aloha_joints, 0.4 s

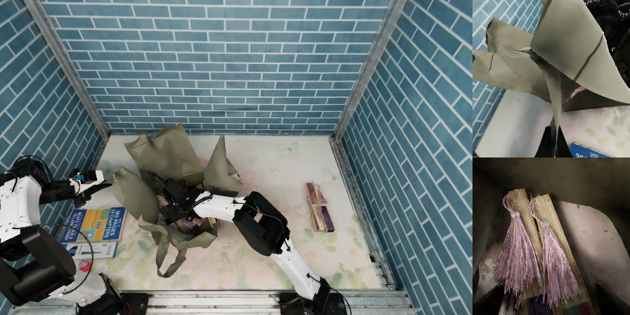R joints 57 132 98 -23 6 20, 321 159 22, 37 41 -84, 60 -79 -12, 90. L joints 36 85 75 -77 60 115, 293 331 241, 52 -70 -50, -85 -32 -42, 5. Camera -132 -58 880, 64 -1 -77, -1 -100 1
[0.620, 1.484, 1.315, -1.341, 1.048, 2.015, 0.05, 0.996, 2.306, 1.712, -0.399, 0.098, 0.347, 0.98]

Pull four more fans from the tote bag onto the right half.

[0.617, 1.487, 1.317, -1.354, 1.044, 2.014, 0.03, 0.982, 2.266, 1.661, -0.375, 0.042, 0.347, 0.99]
